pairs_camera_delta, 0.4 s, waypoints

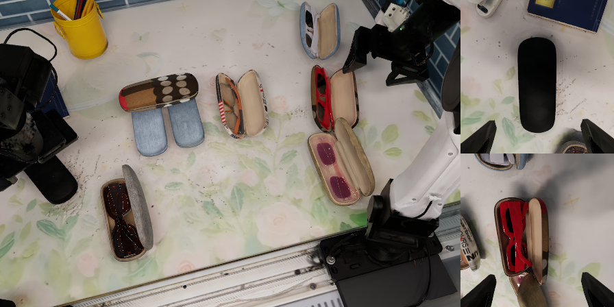R 267 -153 764, -30 35 89, 95 22 24, 89. L -334 9 691, -22 28 93, 71 -60 35, 89. Camera 694, -1 -51 -86

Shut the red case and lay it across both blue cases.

R: position x=-1 y=+8 z=+13 rotation rx=+0.2 ry=+0.8 rz=-0.6 grip=-40 | L: position x=+0 y=+0 z=+0 rotation rx=+0.0 ry=-0.1 rz=+0.0 grip=+1
